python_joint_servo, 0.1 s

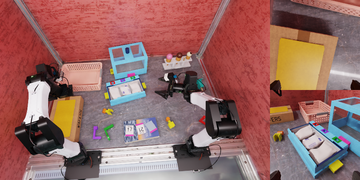R joints 0 90 41 19 -66 -27, 347 -153 167, 36 91 -22, 93 -37 1, 88. L joints 18 89 83 -69 2 6, 310 397 182, 25 5 -97, 19 -98 0, 87. Camera -119 4 887, 53 -1 -85, -6 -100 -2
right.servo_j([0.003, 1.569, 0.719, 0.329, -1.156, -0.476])
right.gripper.move(0.088)
left.servo_j([0.311, 1.553, 1.448, -1.213, 0.030, 0.105])
left.gripper.move(0.087)

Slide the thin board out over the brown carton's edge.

right.gripper.move(0.089)
left.servo_j([0.492, 1.630, 1.578, -1.346, 0.153, 0.443])
left.gripper.move(0.088)
